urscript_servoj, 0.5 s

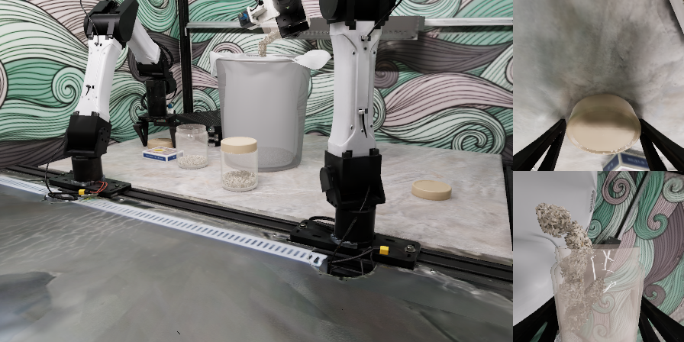R joints 45 93 95 -23 25 -101, 391 -9 375, 90 30 -31, 17 42 89, 85. L joints 17 120 84 -53 0 -1, 374 417 13, 2 1 -100, 30 -95 0, 92. Camera -626 -463 324, 84 45 -30, 47 -88 0
servoj([0.7846, 1.6211, 1.6531, -0.3955, 0.4393, -1.7541]) # right
rq_move(23) # right
servoj([0.2988, 2.0867, 1.4657, -0.9301, -0.0013, -0.0121]) # left
rq_move(3) # left

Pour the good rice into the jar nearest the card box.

servoj([0.8512, 1.6977, 1.7645, -0.4621, 0.5607, -2.0237]) # right
rq_move(137) # right
servoj([0.3512, 1.8244, 1.3716, -1.0160, 0.3009, 0.3723]) # left
rq_move(0) # left
